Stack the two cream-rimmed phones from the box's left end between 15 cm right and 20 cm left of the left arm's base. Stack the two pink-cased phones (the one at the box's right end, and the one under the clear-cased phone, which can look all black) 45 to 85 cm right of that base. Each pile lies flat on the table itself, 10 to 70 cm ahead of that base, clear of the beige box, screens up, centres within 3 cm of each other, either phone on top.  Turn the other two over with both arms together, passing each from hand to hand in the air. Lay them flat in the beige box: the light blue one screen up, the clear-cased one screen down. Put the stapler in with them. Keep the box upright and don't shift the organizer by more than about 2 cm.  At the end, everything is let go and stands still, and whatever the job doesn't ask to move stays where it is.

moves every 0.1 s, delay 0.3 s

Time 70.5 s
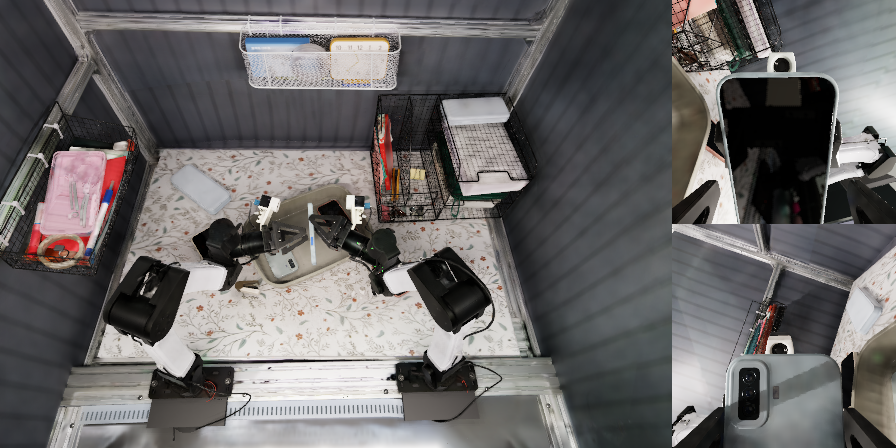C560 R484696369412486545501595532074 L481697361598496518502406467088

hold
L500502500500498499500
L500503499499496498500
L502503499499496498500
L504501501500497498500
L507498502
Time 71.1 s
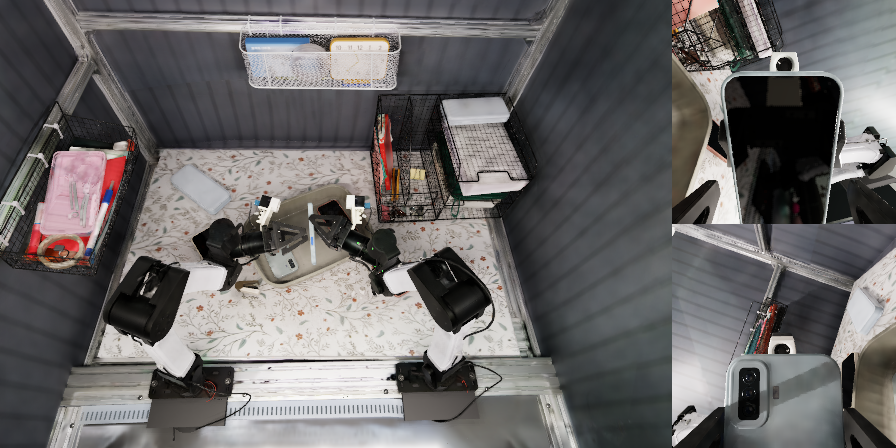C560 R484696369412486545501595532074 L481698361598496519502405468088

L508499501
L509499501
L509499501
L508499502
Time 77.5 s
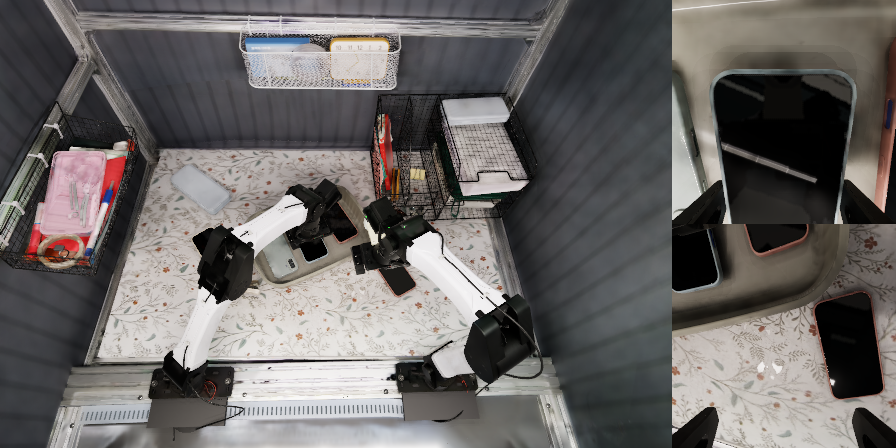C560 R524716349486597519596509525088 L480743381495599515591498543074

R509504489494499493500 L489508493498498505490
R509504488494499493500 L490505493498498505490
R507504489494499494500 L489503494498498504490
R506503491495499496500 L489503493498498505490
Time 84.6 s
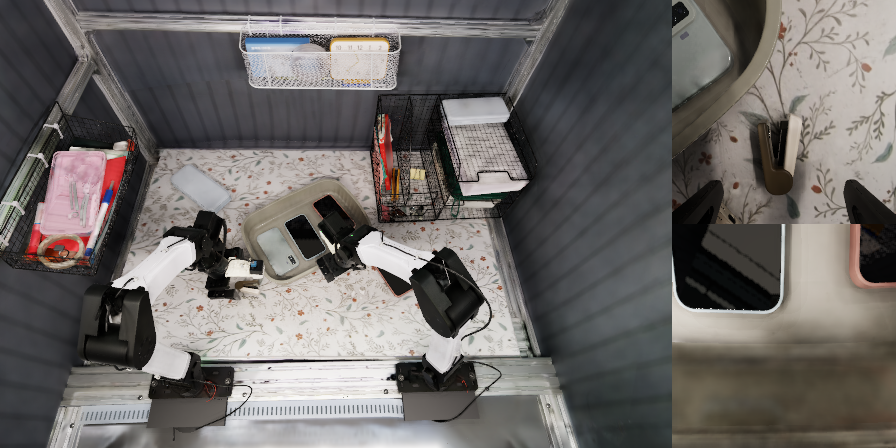C560 R503740360487596524584497555088 L435736342534594498496500400083

R486493525503491506500
R487493521503492506500
R486493519503493506500
R487494516504495506500
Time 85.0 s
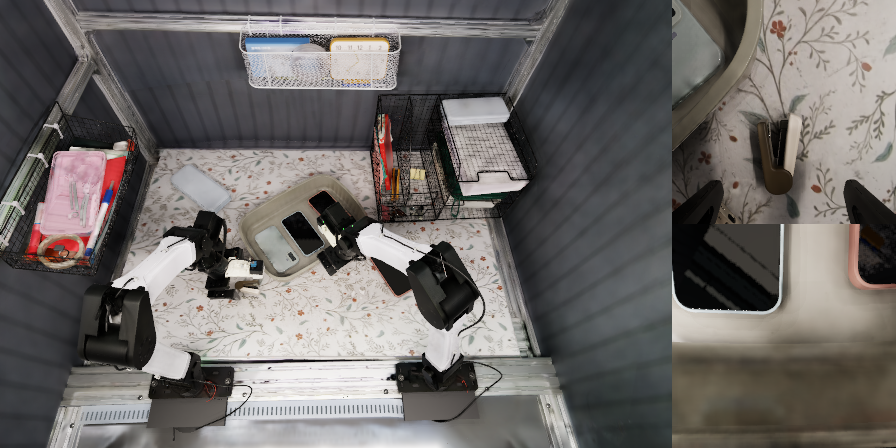C560 R503740365486596523580497560088 L435736342534594498496499400083

R487494515504496506500
R487494515503496506500
R487494515503496506500
R487494515503497506500
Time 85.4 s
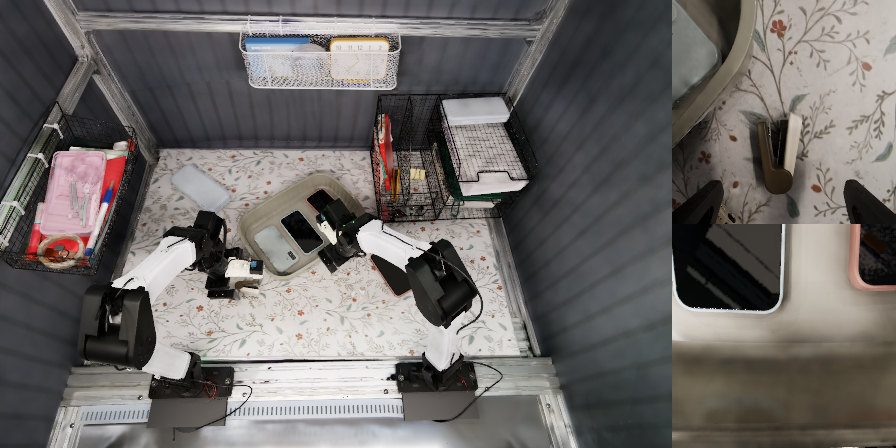C560 R503740366485596523578497563088 L435736342534594498496499400083

R487494513504497506500
R488494511503498506500
R489495510503498505500
R490495508503498504500
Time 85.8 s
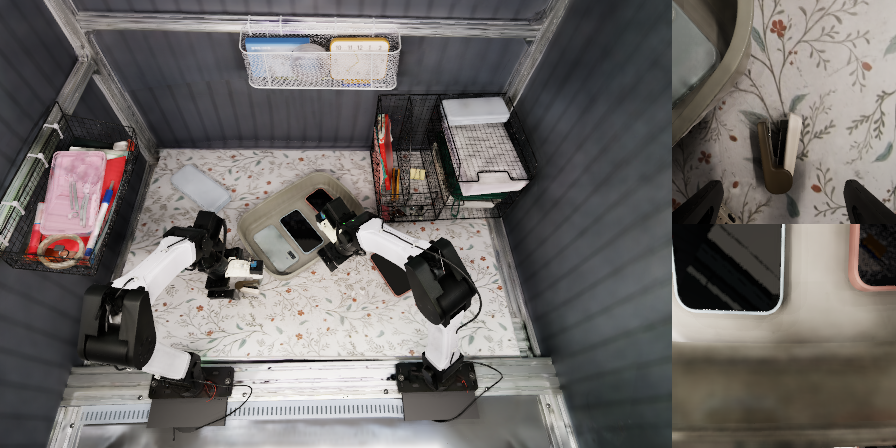C560 R502740368485596522577498564088 L435736342534594498496499400083

R493496506503499503500
R497498504
R499498502
hold
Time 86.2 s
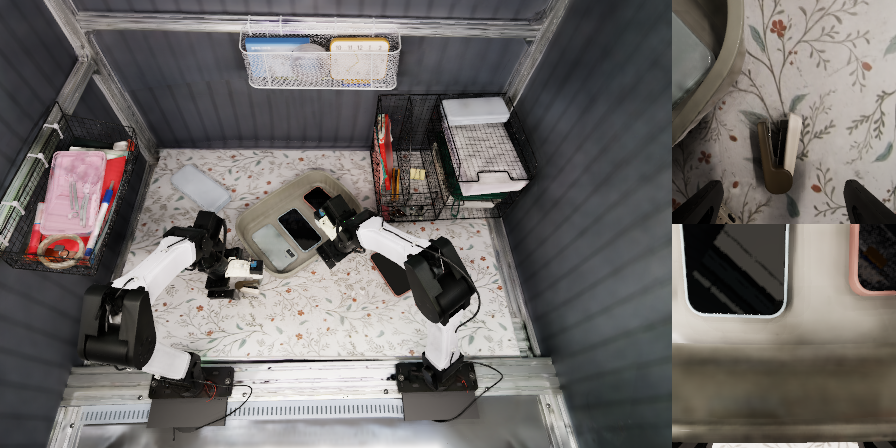C560 R501739370481595524576499565088 L435736342534594498496499400083

hold
hold
R505496494500501500495
R509491489500500500495
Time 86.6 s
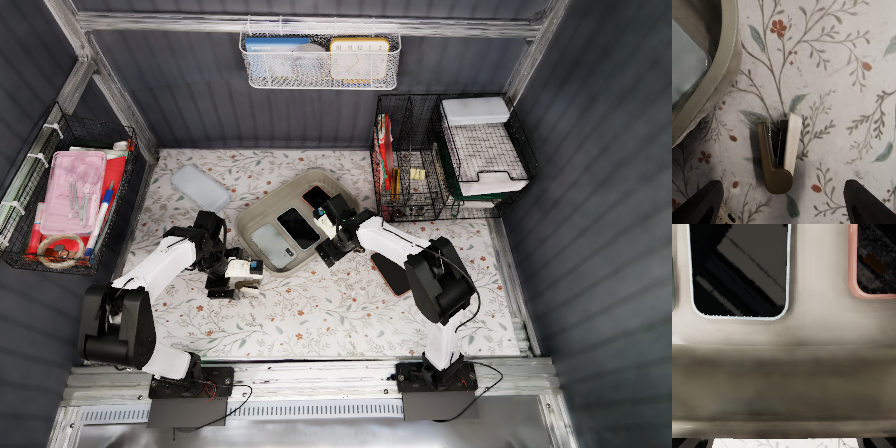C560 R500738371479595525575499566088 L435736342534594498496499400083

R509485489
R509480489
R508470493
R508462497498500497500
R502460521500499497500
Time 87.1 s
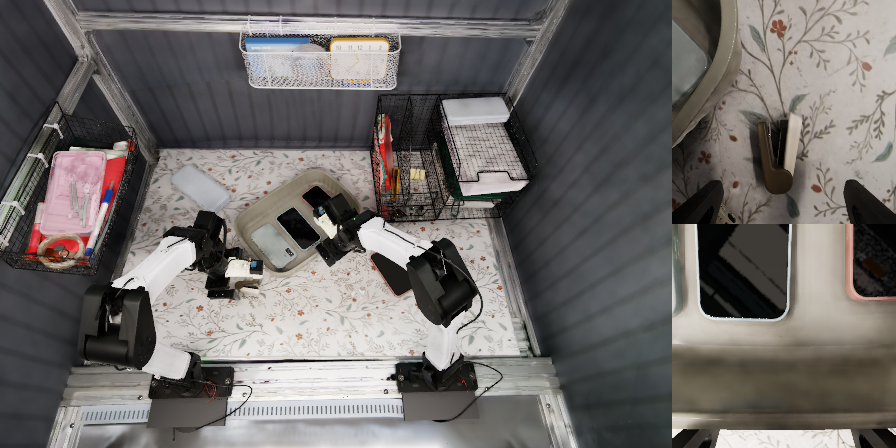C560 R499736371477594527575500566084 L435736342534594498496499400083

R497464541502499497500
R499487554499499495500
R502516555495499491500
R503537549491498489500
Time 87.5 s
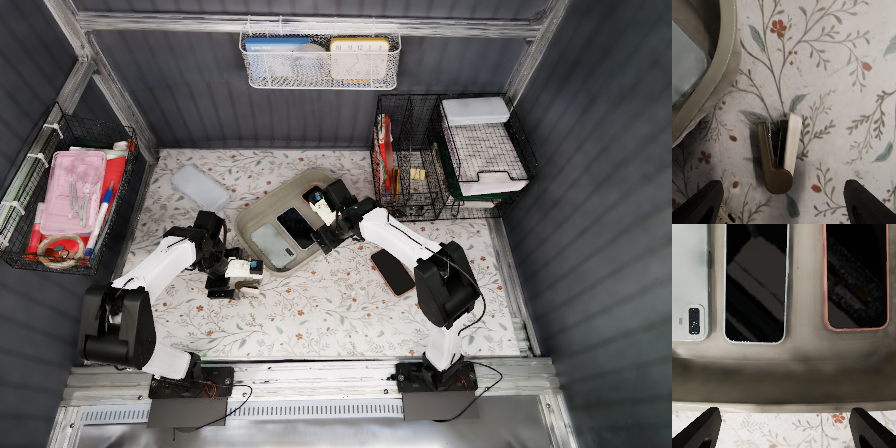C560 R495721378472590534575498566084 L435736342534594498496499400083

R501542545490498489500
R504550528488498489500
R508558512486498488500
R514559491483498488500
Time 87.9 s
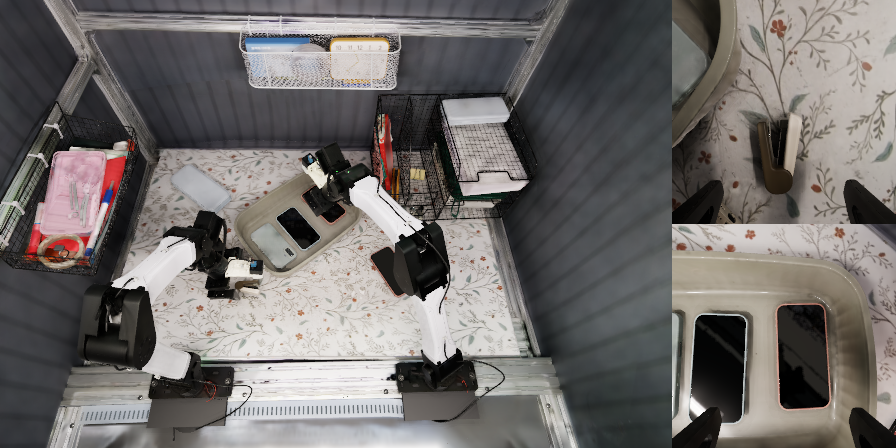C560 R489719405471586541575494566084 L435736342534594498496499400083

R515553482484499489500
R516537478486500490500
R515523480489500492500
R515521481489500493500
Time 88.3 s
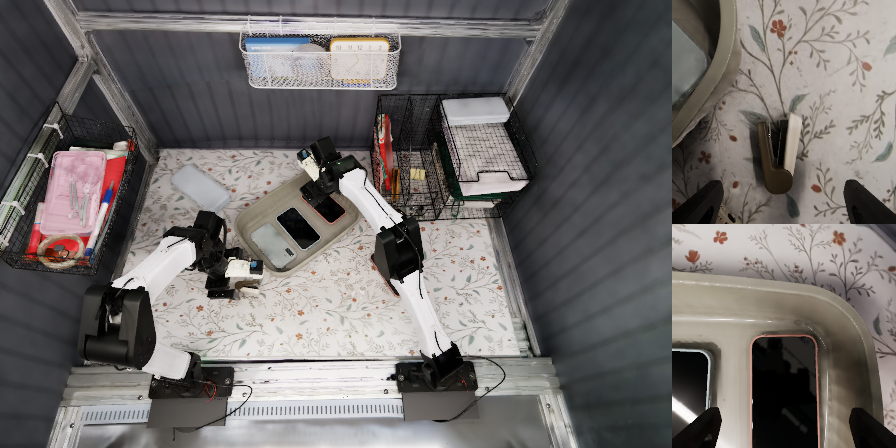C560 R486731416474588539574493567084 L435736342534594498496499400083

R515521481489500493500
R515520481489500493500
R515520481489501493500
R514519483490501493500
R511517486492501494500
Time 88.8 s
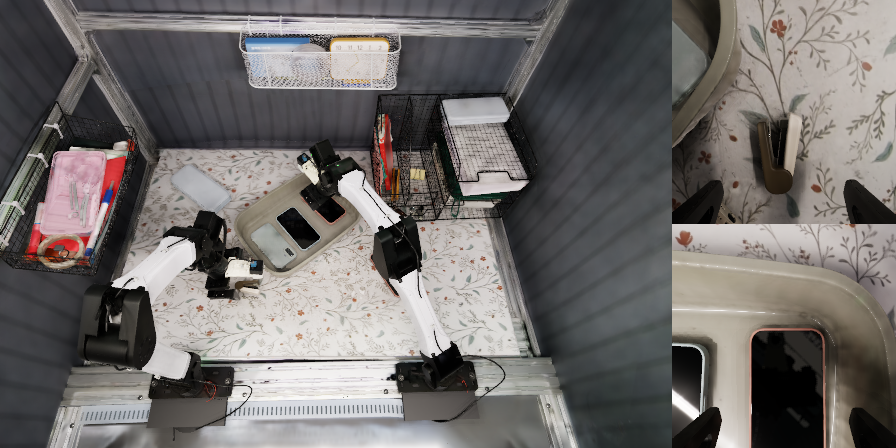C560 R487733415475590537573493568084 L435736342534594498496499400083

R509513489494500495500
R506507494497500497500
R503502497
R502501499
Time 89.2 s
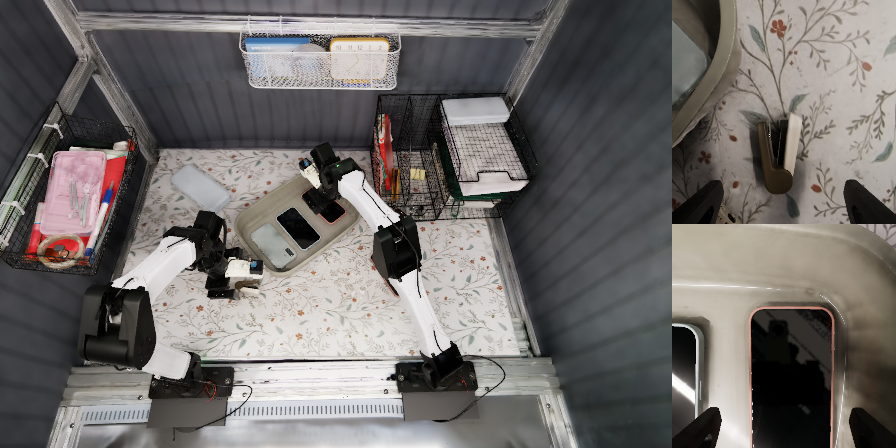C560 R489737412478593530573495568084 L435736342534594498496499400083

hold
hold
R500497502
R499496502
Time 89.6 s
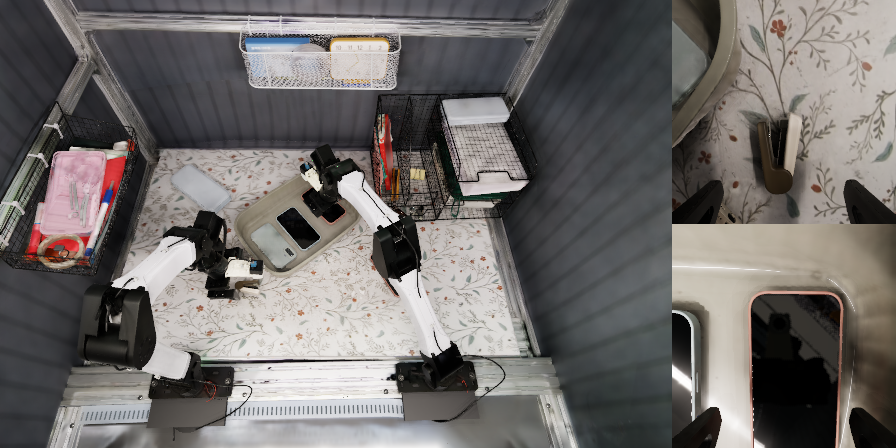C560 R490738411480594527573496568084 L435736342534594498496499400083

R499496502
R499496502
R499496502
R499496502
R499496502
R499496502
R499496501
R499496501
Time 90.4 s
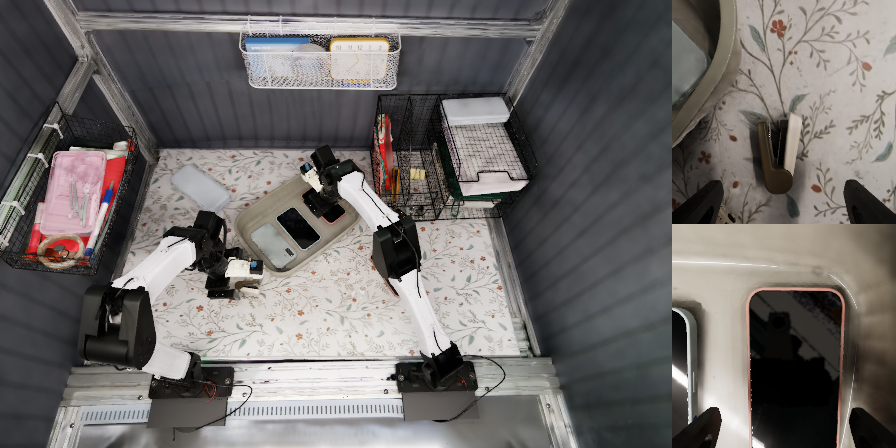C560 R490739410480594527573495568084 L435736342534594498496499400083

R500496500
R500503505500501500500 L499506501500503500471
R499509510500501499500 L499512503500505500471
R499511509 L499514503501505500485
R501519504 L499513504502503500500
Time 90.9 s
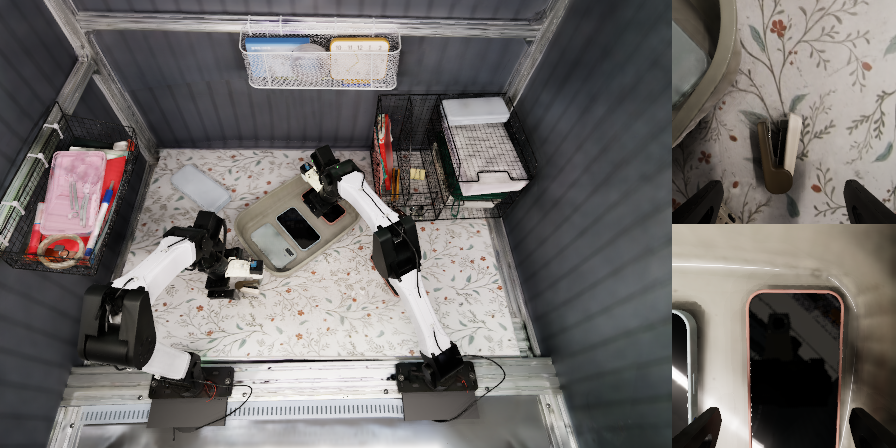C560 R490739411480594528573495568084 L435736342534594498496499400076

R503527496495500497500 L499512503503502500500
R503529495495500497500 L499514500
R503531495495500497500 L499516498
R502531496495500497500 L499516498
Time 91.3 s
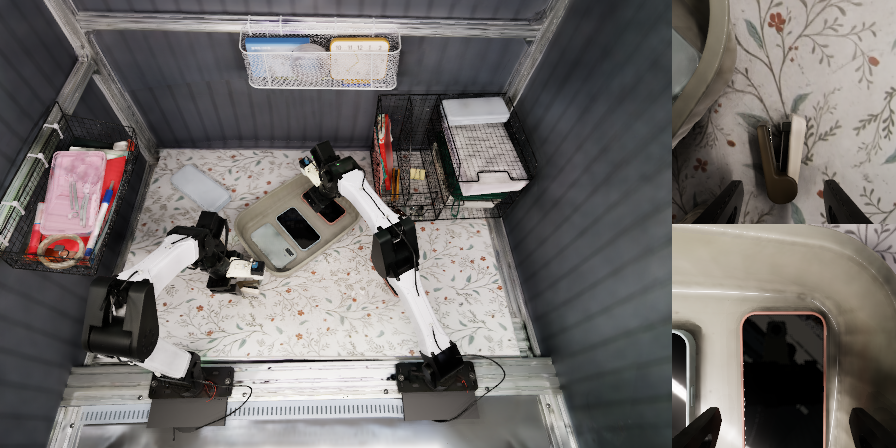C560 R489736414479592532573494568084 L435739343534594497493499400055

R501526498497500498500 L499515499
R500524499 L499514499
R500522499 L499510499
R500517499 L499508498
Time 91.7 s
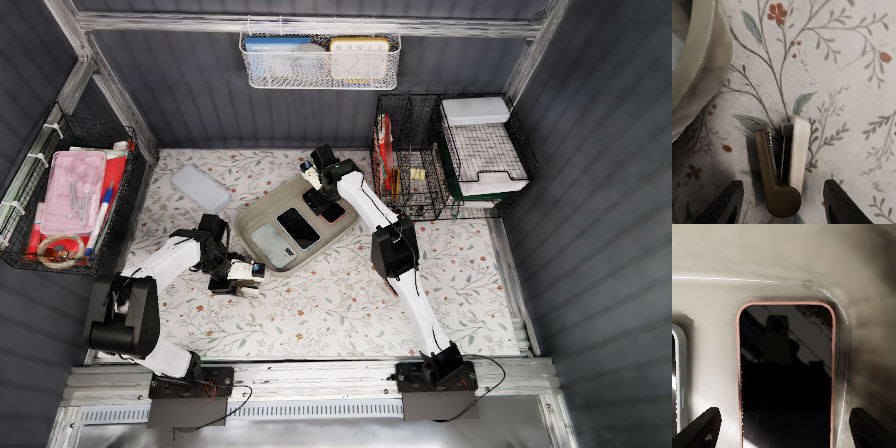C560 R490740413480593530573494568084 L435743343534594497493499400055

R500514500 L498506498
R500515499 L498505497
R501515499 L498505497
R501515498 L498505496
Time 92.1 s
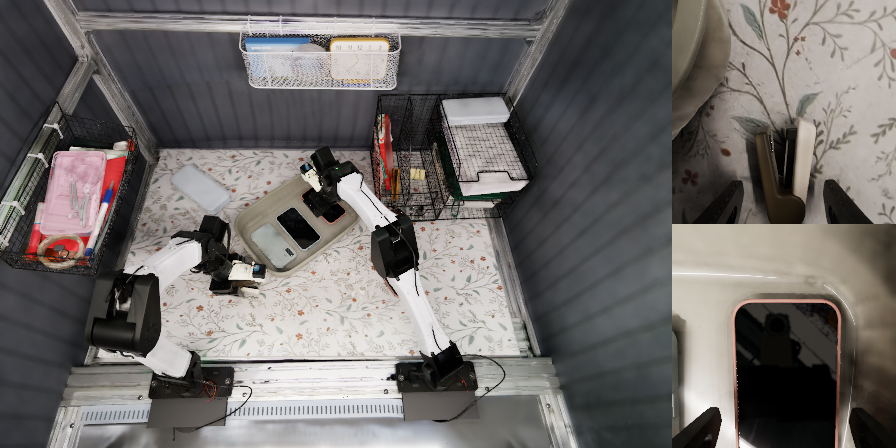C560 R490742413480593530573494568084 L435744343534594498493500400055

R501515498 L498504497
R501513498 L499503498
R501508499
R500502499
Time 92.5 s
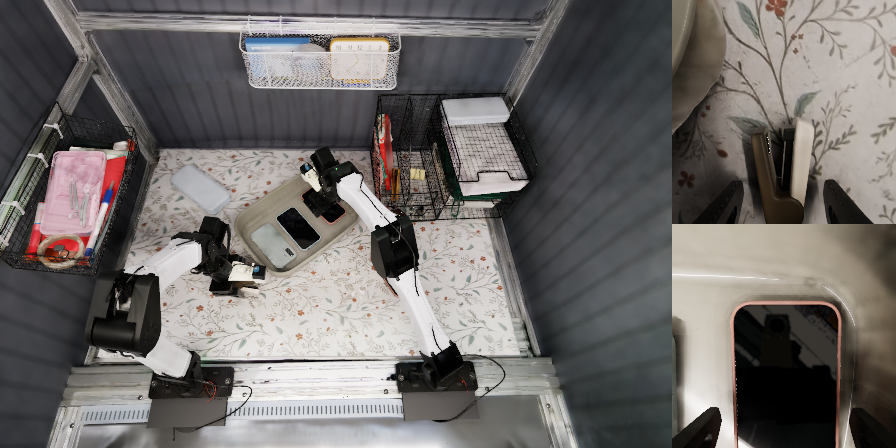C560 R490743414480594529573494568084 L435745343534594497492500400055

hold
hold
R500500500500500500460 L500500500499500500460
R500500500500500500460 L500500500499500500460
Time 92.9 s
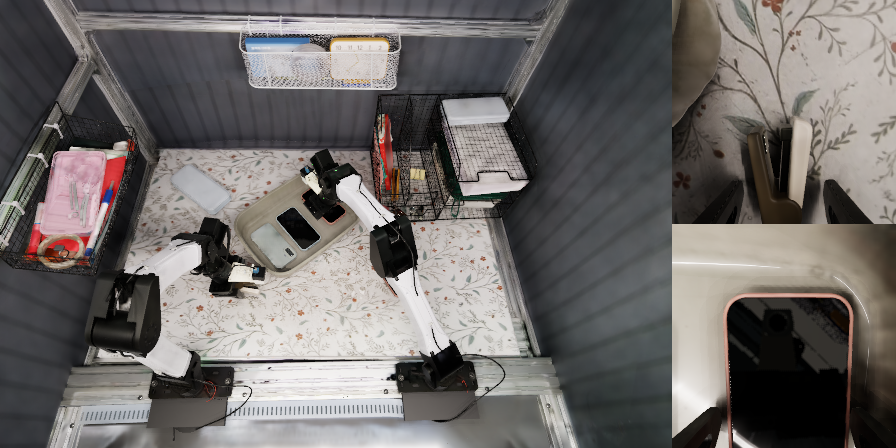C560 R490746413481594528573494568084 L435746342533594497492500400055

R500500499500500500460 L500500500499500500465
R499500499499500501460 L500500499499500500475
R499500499499500501460 L500500499499500500475
L500499500499500500475
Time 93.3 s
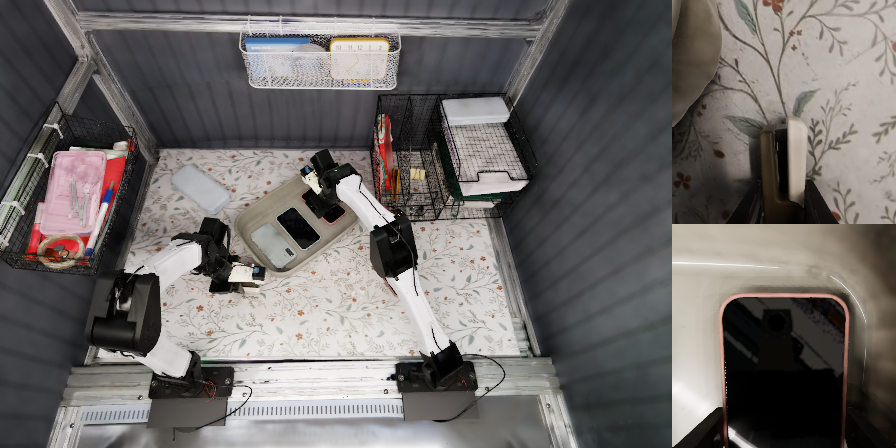C560 R490746413482594528573494568075 L435746343533594497492500400026

hold
hold
R500493499
R500487499
R498471498502500502490 L500493499
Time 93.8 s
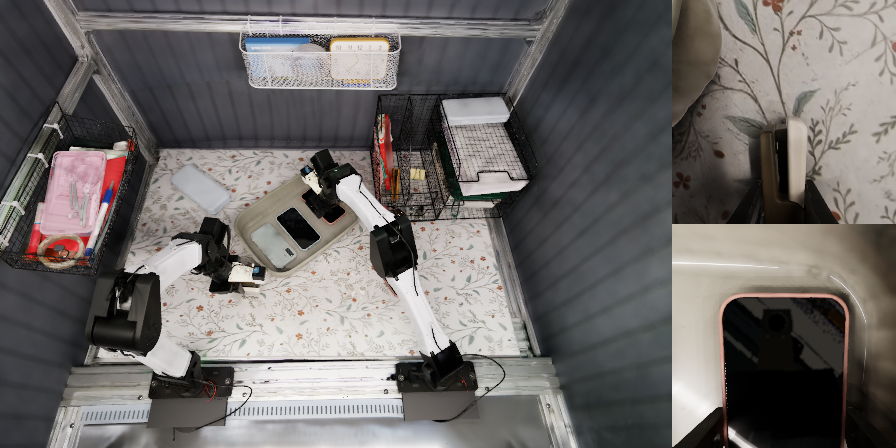C560 R490746413482594528573494568075 L435746343533594497492500400025

R496455497504500503490 L500487499
R497429495511500507490 L500472500
R498403492516500510490 L501458503
R515397478517503510490 L502436505504499499490
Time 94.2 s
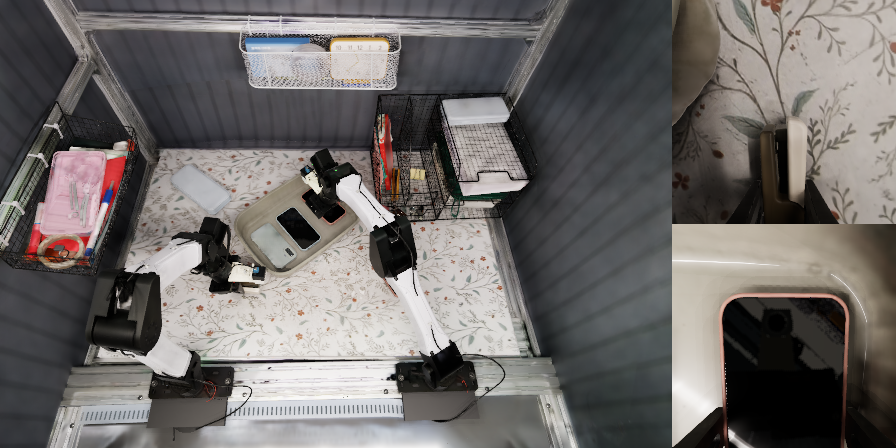C560 R490745413482594528573494568075 L435745342533594496492498400025

R525396474520505512490 L503421503504499499490
R538422463516507509490 L519426513502494499490
R546448459511508506490 L534439521500489498490
R551468459507510504490 L550466531498483498490
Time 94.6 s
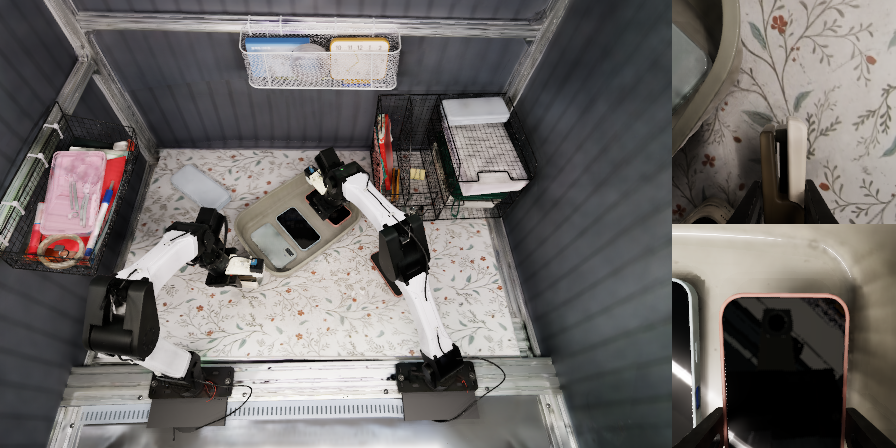C560 R495734404482594528574494567075 L435734344533594497492499400025

R554477456504510502490 L556488540497478497490
R553477454504509502490 L559499549498474497490
R552474454505509502490 L560497558502472497490
R552476454506509502490 L563492565506472496490
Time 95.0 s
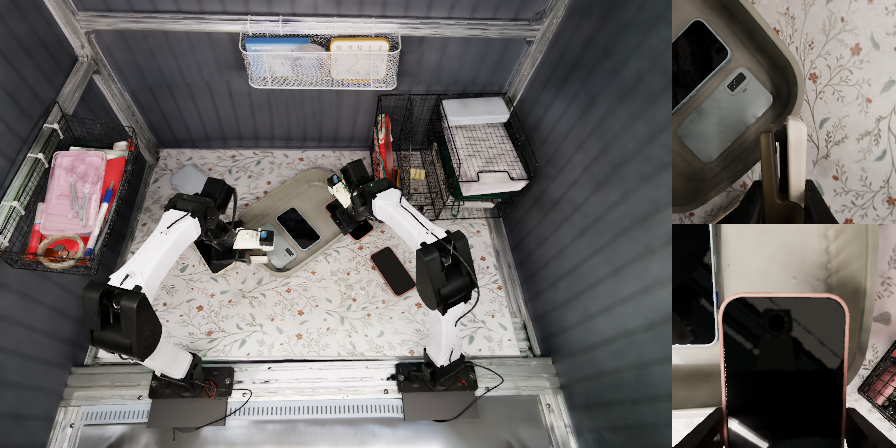C560 R512725385483594530578495562075 L446716354535594502498503400025

R552482452504508501490 L564489568508472495490
R543502460503506500490 L563489568507472494490
R533521467502504500490 L563490566507472494490
R516536483503501501490 L556503559505474496490
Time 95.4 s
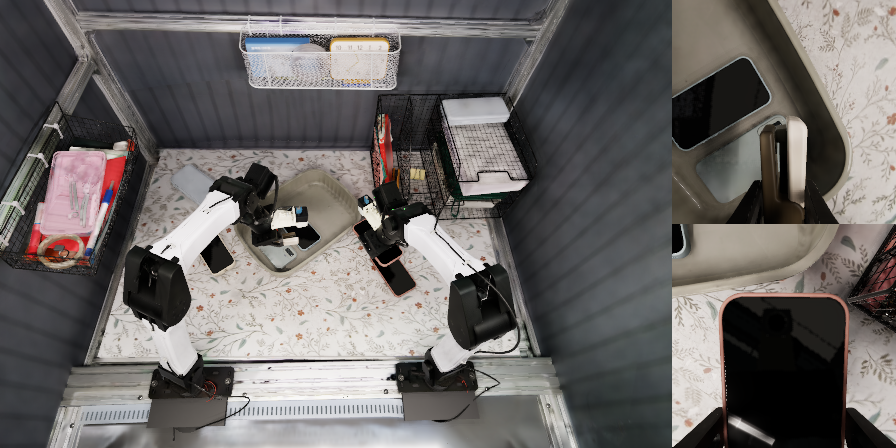C560 R531723367487595528584495554075 L465718368533594506519499402025

R504540498506499502490 L550515550503476497490
R496523513510498503490 L532533532500482500490
R493510521512498504490 L517545519498487501490
R493500521512499504490 L507547510498492502490
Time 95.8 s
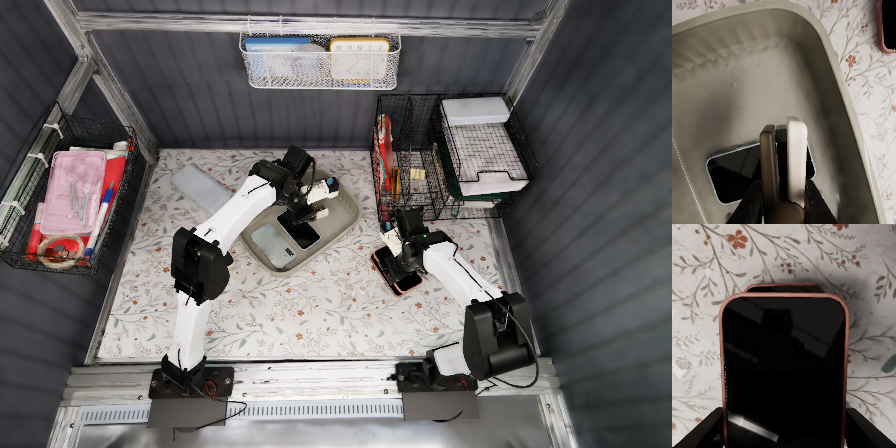C560 R543735352492597522587496548075 L485720388533593518541503409025

R494498517510499503490 L506544510500495501490
R495499512507499502490 L507532512502496499490
R496499510506499502490 L508521512503497499490
R496498507505499502490 L508510512505498498490
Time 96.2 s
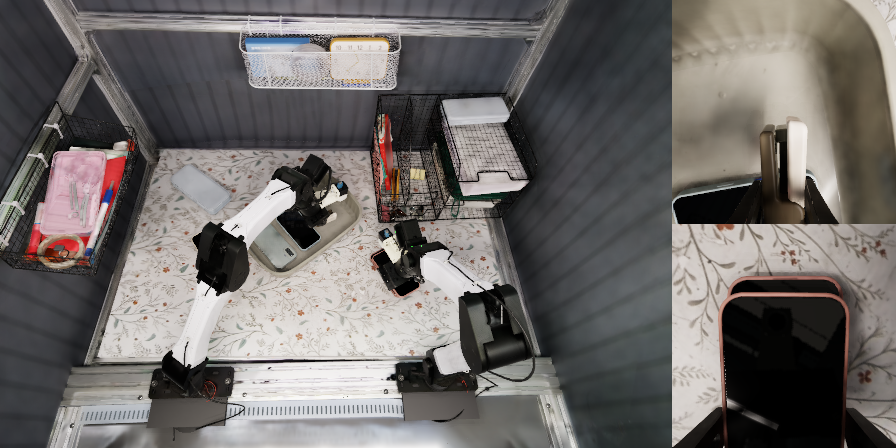C560 R543742354491596526587495549075 L489736392527595514551499414025

R497497505504499501490 L508507511505498498490
R497497504503499501490 L507509511505498498490
R498497503 L506510509504498498490
R498497503 L505508507504498498490
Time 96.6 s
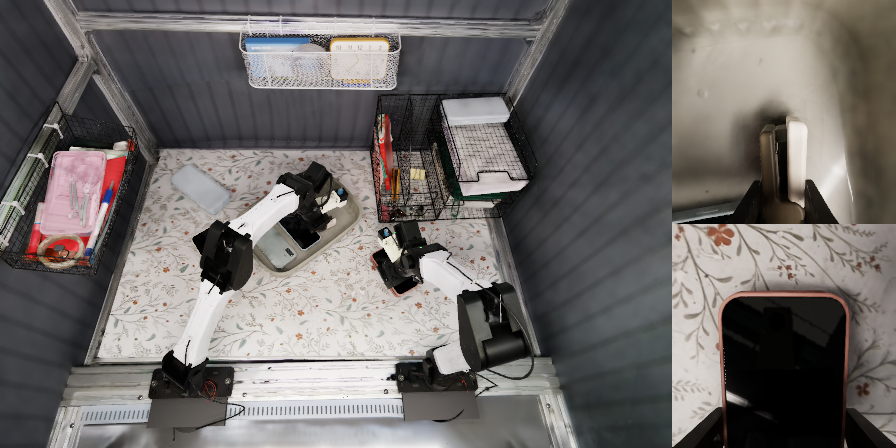C560 R543743356490595529587494549075 L489743392525596513552498414025

R498497502 L506504507504499498490
R498497502 L505504506503499499490
R499496502 L504503505503498499490
R499496501 L504503505503498499490
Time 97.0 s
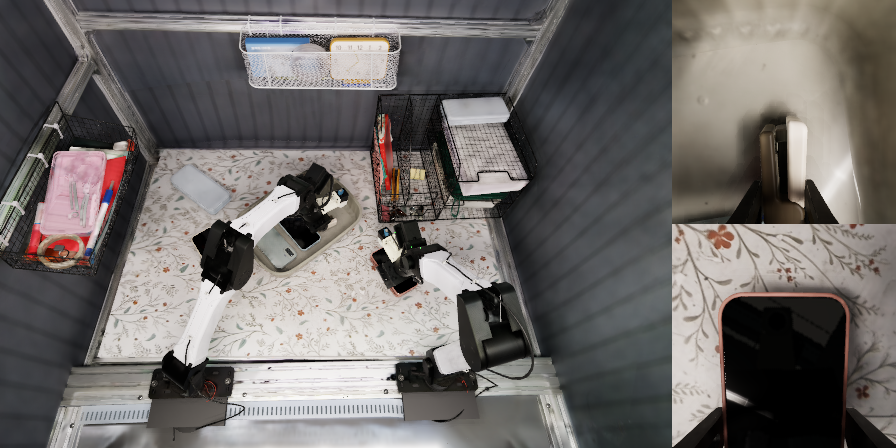C560 R543743356490595530587494549075 L490744393526595515552499414025

R499496501 L503503505502498499490
R499497501 L503503503
R499497501 L502503502
R499497501 L502503501
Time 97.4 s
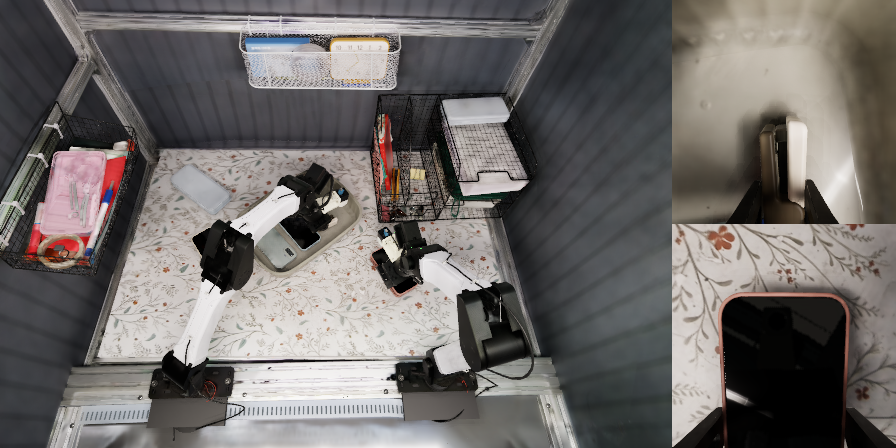C560 R542743356490595530587494549075 L490745394527595516552499415025

R499497502 L501503501
R500497502 L501502500
R500498501 L500502499
R500499501 L500502499
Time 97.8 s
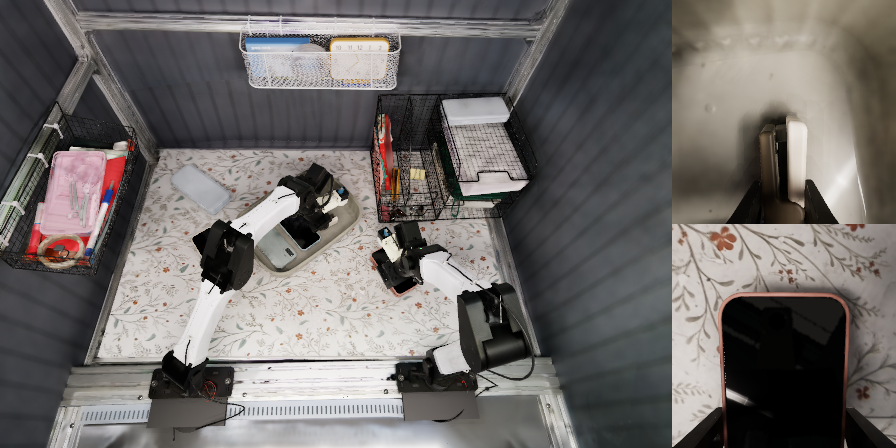C560 R542743356489595530587494549075 L491745395527595517553500415025

L500502499
L500502499
L500502499
L500502499
L500502499
hold
L500502499
hold
L500502499
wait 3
R500499500500500500515 L499500499500500500540
R500499499500500500515 L497498500500500500540
R500492500500500500514 L498491500500500500540
R500487499 L499477503502500499526
